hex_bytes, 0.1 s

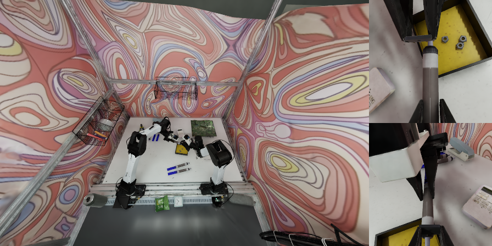R 0 839 491, -84 32 44, 48 2 88, 24. L -77 864 525, 57 81 -12, -45 19 -87, 18. Camera 921, 2 75 66, 100 -3 0

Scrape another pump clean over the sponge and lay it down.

7E07FF809800800800FFF800800800800800800FFF
